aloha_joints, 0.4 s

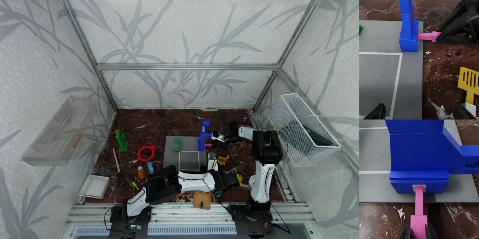R joints 1 124 78 -42 -54 -86, 384 -161 30, 1 81 -59, 100 -3 -3, 16. L joints -78 124 90 -39 -54 -70, 225 -109 84, 83 0 -56, 1 -100 0, 70. Camera -111 61 894, 64 -1 -77, -1 -100 0
[-1.359, 2.167, 1.569, -0.682, -0.944, -1.228, 0.75, 0.011, 2.169, 1.365, -0.731, -0.940, -1.500, 0.17]

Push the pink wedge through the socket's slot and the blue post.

[-1.359, 2.167, 1.569, -0.682, -0.944, -1.228, 0.76, 0.038, 2.159, 1.346, -0.662, -0.947, -1.435, 0.00]
